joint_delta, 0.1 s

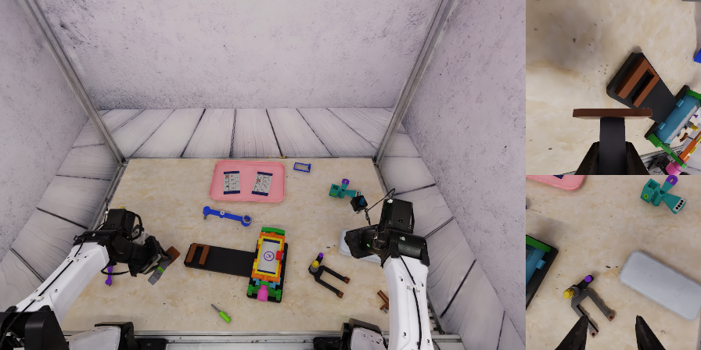R joints -15 57 55 -59 -17 -26, 246 -326 194, 55 14 -82, 25 -97 1, 39. L joints 1 69 42 -50 27 -35, 227 231 97, 22 -45 -86, 48 -72 50, 20. Camera -133 -67 892, 66 0 -75, 0 -100 0

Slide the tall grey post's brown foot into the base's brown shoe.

R500500500500500500501 L497522541463565402480
